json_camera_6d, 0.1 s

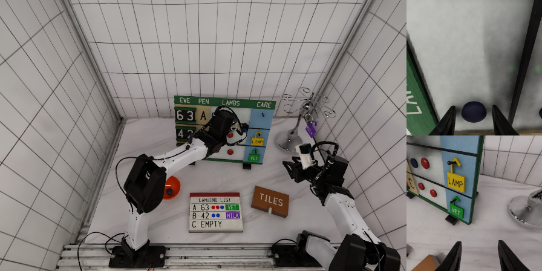R 362 108 839, -38 -34 86, 91 -32 28, 45. L 72 -78 879, 9 -50 86, -5 86 51, 43. Camera 885, -1 -65 -76
{"right": {"position": [0.362, 0.108, 0.839], "rotation": [-0.177, -0.885, -0.431, 0.907, -0.316, 0.277], "gripper": 0.045}, "left": {"position": [0.072, -0.078, 0.879], "rotation": [0.995, 0.088, -0.055, -0.048, 0.860, 0.508], "gripper": 0.043}}

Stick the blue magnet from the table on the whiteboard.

{"right": {"position": [0.339, 0.099, 0.842], "rotation": [-0.170, -0.891, -0.422, 0.920, -0.296, 0.256], "gripper": 0.046}, "left": {"position": [0.065, -0.069, 0.860], "rotation": [0.996, 0.068, -0.061, -0.027, 0.856, 0.515], "gripper": 0.044}}
